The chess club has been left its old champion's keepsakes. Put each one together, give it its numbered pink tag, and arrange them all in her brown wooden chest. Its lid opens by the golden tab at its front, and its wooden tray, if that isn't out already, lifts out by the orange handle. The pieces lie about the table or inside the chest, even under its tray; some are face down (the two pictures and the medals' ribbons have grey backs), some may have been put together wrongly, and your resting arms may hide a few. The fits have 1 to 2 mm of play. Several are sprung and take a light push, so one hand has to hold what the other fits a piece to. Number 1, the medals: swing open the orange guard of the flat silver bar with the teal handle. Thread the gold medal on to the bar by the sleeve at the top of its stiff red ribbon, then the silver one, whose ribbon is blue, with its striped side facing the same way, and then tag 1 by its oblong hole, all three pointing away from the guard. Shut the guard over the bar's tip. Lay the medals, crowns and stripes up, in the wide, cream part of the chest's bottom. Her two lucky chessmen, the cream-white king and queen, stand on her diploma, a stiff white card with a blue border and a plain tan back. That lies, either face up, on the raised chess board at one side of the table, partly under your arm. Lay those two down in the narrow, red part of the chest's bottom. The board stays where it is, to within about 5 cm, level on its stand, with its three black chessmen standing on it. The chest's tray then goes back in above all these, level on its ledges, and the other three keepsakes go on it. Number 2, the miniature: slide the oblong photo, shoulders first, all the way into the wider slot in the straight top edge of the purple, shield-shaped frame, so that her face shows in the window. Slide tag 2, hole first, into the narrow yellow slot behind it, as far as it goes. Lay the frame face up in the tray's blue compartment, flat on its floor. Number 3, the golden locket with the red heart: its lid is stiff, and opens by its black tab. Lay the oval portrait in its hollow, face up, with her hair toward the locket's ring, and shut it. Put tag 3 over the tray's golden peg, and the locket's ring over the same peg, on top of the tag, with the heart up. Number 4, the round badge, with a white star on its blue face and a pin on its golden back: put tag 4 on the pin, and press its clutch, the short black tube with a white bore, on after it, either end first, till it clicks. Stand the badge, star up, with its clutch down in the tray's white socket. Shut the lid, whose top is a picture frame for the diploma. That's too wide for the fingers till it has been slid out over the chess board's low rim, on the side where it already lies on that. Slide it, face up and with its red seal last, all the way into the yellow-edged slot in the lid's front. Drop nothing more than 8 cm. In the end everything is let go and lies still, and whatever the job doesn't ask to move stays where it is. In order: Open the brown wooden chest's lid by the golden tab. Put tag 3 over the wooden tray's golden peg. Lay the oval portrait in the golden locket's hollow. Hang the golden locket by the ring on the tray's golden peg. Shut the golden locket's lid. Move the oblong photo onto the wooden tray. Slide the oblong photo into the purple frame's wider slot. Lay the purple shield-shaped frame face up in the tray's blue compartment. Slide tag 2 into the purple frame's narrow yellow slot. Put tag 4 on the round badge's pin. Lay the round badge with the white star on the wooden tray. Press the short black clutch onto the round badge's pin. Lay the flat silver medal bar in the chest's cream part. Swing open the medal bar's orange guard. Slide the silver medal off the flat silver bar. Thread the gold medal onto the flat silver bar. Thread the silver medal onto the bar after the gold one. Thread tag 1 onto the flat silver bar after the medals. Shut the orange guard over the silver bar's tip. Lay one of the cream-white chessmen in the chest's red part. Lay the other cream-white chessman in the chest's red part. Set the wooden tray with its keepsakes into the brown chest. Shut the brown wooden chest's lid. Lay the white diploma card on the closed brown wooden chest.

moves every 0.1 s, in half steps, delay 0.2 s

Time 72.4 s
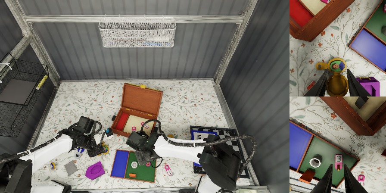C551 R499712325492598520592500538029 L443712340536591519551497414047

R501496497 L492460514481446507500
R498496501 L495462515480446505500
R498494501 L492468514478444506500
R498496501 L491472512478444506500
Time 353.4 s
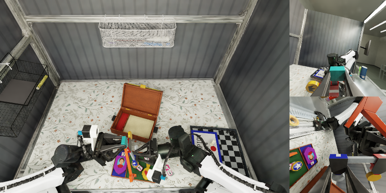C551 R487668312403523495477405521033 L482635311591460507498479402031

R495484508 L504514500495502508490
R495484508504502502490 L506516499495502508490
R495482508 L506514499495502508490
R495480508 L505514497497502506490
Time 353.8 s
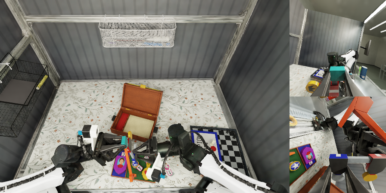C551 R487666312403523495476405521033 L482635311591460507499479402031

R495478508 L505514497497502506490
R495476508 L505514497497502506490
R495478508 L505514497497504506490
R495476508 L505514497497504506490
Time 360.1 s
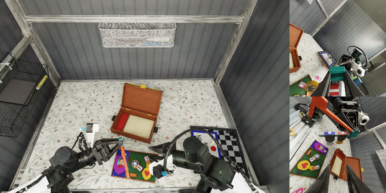C551 R503665312415540535496429571040 L476654320591491541518420442031

R541548515460558491500 L483526526447486506490
R540542513461558493500 L484522524448488503490
R538538513464558494500 L484522524448488503490
R538538513464558494500 L485524523448488503490
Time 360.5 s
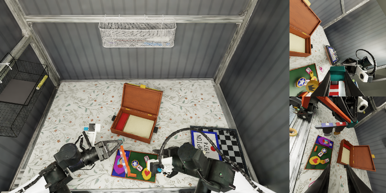C551 R507672312427552543509444583040 L473663325587509548527409468031

R540540513464558494500 L488530519446490504490
R541540511465558495500 L489530516446492504490
R540540509465556495500 L489528513446492504490
R538542505466556494500 L491526512448494503490
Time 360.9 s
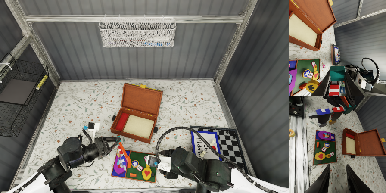C551 R511678312441564548527459587040 L470670330582526552532405496031

R538544505466556494500 L492526510447494501490
R536544502467554496500 L492528510447496501490
R538546501467554496500 L493526509447496501490
R538544501469552495500 L495524508447496501490
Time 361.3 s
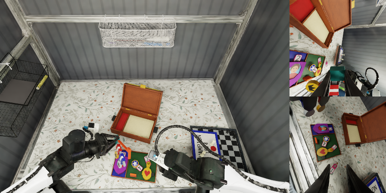C551 R515685312455575548546474585040 L467677334576542549535409524031

R538546501468552493500 L494524506446496499490
R537548499468552493500 L493526504446496499490
R536550495466550494500 L492526502446494499490
R534550491465548495500 L494524501446496499490
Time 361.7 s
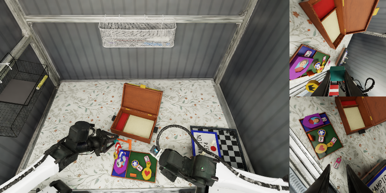C551 R519693313469584544564484575040 L465684338571558540536421549031

R536554490464548494500 L496524500444496500490
R536558486464548494500 L494526501444494500490
R536564483463546492500 L495528499442494500490
R540568481462546490500 L494530497442494500490
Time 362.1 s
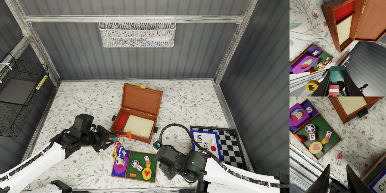C551 R522699313480592535580494560040 L462690341567569529535437569031

R541568478461544488500 L492530495442494500490
R532554479472532491500 L497516488454496497490
R523536480483518494500 L498514485456496496490
R518522483491508496500 L497510483457496495490
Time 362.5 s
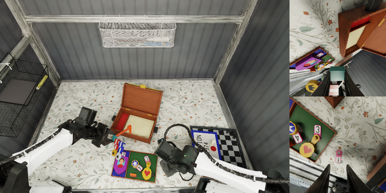C551 R526707313490597522591500542040 L460697345563576516532456584031

R517518485492506495500 L497512488456496496490
R518518487494504494500 L500508484465498495490
R518518487494504494500 L502504480467498496490
R518518487496504493500 L501500478469498495490
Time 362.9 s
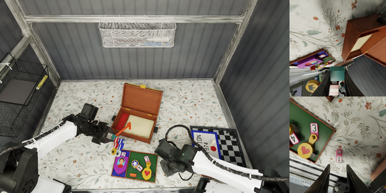C551 R526708312489597520592502540040 L459700347561579507530469590031

R517514490496504493500 L500502484466496494490
R512508493 L498506485465496495490
R509504495 L499506482463496496490
R509502495 L501500478467498496490
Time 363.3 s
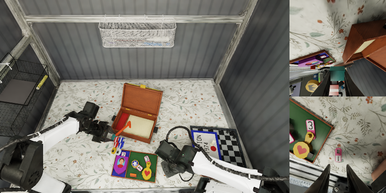C551 R527709311491598519592501538040 L458702348560580502528476593031

R507502496 L504494475474498495490
R506500499 L505490474479500492490
L504490472479500492490
L505490474482500492490
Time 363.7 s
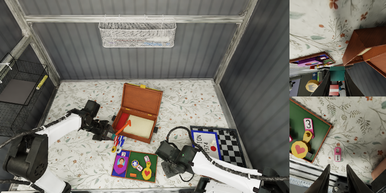C551 R528710311492598518593501538040 L458704349559580499528481594031

L504490475482500492490
L503492477484500493490
L501494483488500495490
L502498487492500498490
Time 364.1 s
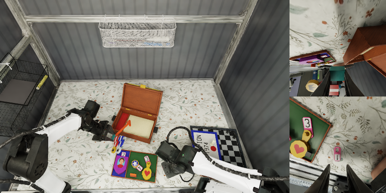C551 R528710310493598518593500538040 L459703347561579495527485595031

L500500493
hold
hold
hold
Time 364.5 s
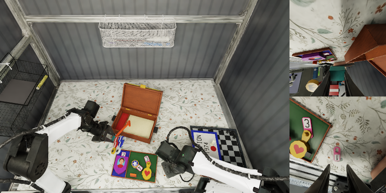C551 R529710311493598518593500538040 L459702345562578492527488596031

hold
R496516498
R495532496
R496532498
R491530501
